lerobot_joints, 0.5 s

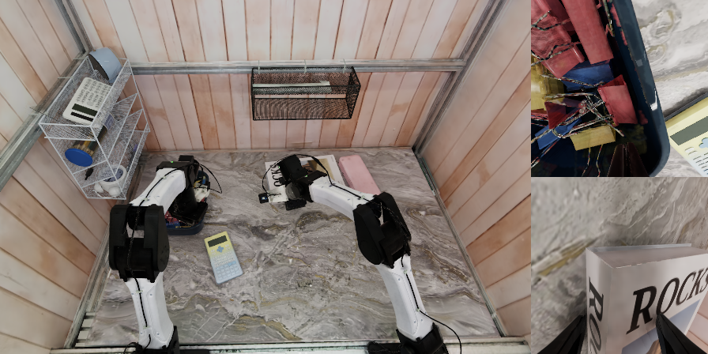R joints 31 134 106 -30 10 -77, 509 -33 36, 53 12 -84, 82 21 54, 64. L joints -3 116 92 -66 -1 18, 382 283 62, -1 2 -100, -37 -93 -1, 0. Camera -118 60 886, 64 -1 -77, -3 -100 -1
{"right_j1.pos": 31.5, "right_j2.pos": 134.3, "right_j3.pos": 106.1, "right_j4.pos": -29.8, "right_j5.pos": 10.0, "right_j6.pos": -76.8, "right_grip.pos": 73, "left_j1.pos": -3.1, "left_j2.pos": 116.4, "left_j3.pos": 92.1, "left_j4.pos": -66.4, "left_j5.pos": -0.7, "left_j6.pos": 18.1, "left_grip.pos": 0}

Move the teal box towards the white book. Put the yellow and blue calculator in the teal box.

{"right_j1.pos": 31.8, "right_j2.pos": 132.0, "right_j3.pos": 106.3, "right_j4.pos": -33.6, "right_j5.pos": 10.7, "right_j6.pos": -74.8, "right_grip.pos": 71, "left_j1.pos": -4.3, "left_j2.pos": 113.9, "left_j3.pos": 93.8, "left_j4.pos": -74.1, "left_j5.pos": -1.2, "left_j6.pos": 16.1, "left_grip.pos": 0}
